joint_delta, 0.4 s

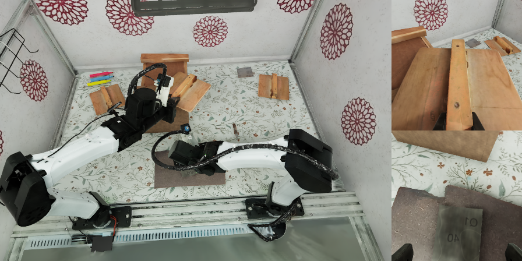R joints 68 88 51 -26 26 47, 197 -9 90, 59 23 -77, 29 -96 -6, 86. L joints -44 77 53 1 -10 -5, 327 27 250, 78 -51 -36, -55 -84 1, 19. Camera -186 -29 861, 53 -2 -85, -6 -100 -2

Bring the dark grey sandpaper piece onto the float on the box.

R519551529473560545501 L502505509503480501481
